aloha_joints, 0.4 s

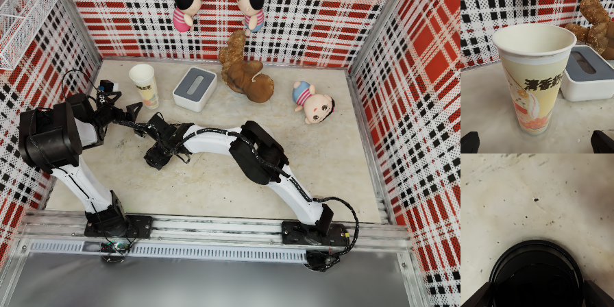R joints 64 137 105 -24 0 -1, 260 225 26, 24 51 -83, 90 -44 0, 79. L joints 22 101 35 45 49 16, 421 336 118, 85 -47 -24, -48 -88 1, 93. Camera -198 -30 852, 49 0 -87, 3 -100 2
[0.381, 1.761, 0.617, 0.783, 0.848, 0.271, 0.99, 1.123, 2.388, 1.826, -0.416, -0.003, -0.015, 0.83]

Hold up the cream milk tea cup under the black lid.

[0.381, 1.761, 0.617, 0.783, 0.848, 0.271, 1.00, 1.128, 2.388, 1.807, -0.406, 0.001, -0.014, 0.66]
